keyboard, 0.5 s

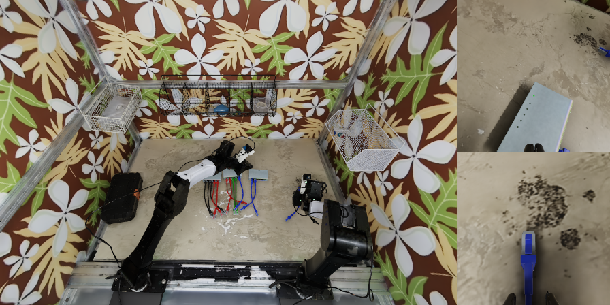R 337 864 457, 11 77 63, 99 0 -17, 25. L 97 800 592, 84 51 20, 33 -19 -92, 0. Camera 886, -1 76 65, 100 2 0

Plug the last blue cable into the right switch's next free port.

R> d1 f4 w3
